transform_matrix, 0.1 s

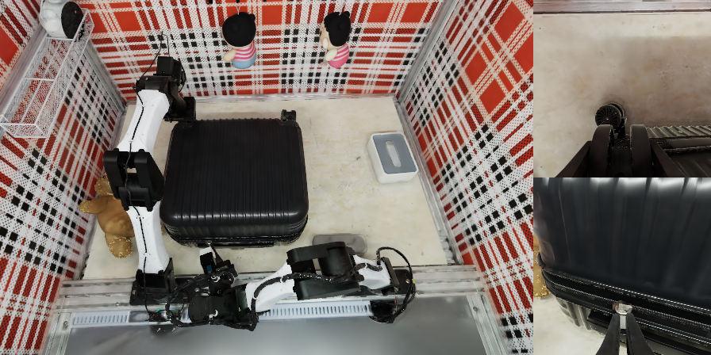R 94 167 102, 96 27 -10, 28 -96 5, 8. L 513 259 183, 43 -2 -90, -3 -100 1, 44. Camera -166 17 930, 50 -1 -86, -4 -100 -1
right matrix: 0.078 0.278 0.957 0.094 0.077 -0.959 0.272 0.167 0.994 0.052 -0.097 0.102; gripper: 0.008
left matrix: 0.903 -0.029 0.429 0.513 -0.021 -1.000 -0.024 0.259 0.430 0.013 -0.903 0.183; gripper: 0.044

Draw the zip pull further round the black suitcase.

right matrix: 0.132 0.372 0.919 0.097 0.087 -0.927 0.364 0.204 0.987 0.032 -0.154 0.103; gripper: 0.000
left matrix: 0.903 -0.028 0.429 0.513 -0.020 -1.000 -0.023 0.259 0.430 0.012 -0.903 0.183; gripper: 0.000
